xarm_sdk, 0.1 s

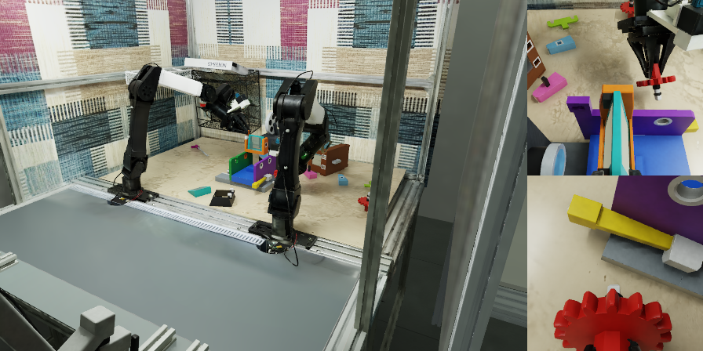R 266 -187 76, -8 59 -80, 94 31 14, 20. L 340 18 200, -3 -88 -47, -100 3 0, 14. Camera -864 -705 576, 82 44 -37, 47 -88 0
right.set_servo_cartesian([266.2, -187.2, 75.8, 170.4, -35.6, 114.1])
right.set_gripper_position(180)
left.set_servo_cartesian([339.6, 17.8, 200.0, -179.7, -62.3, -92.0])
left.set_gripper_position(123)

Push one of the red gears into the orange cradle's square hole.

right.set_servo_cartesian([275.5, -178.8, 91.7, 173.3, -48.4, 109.2])
right.set_gripper_position(60)
left.set_servo_cartesian([339.5, 17.8, 200.0, -179.9, -62.3, -91.9])
left.set_gripper_position(0)
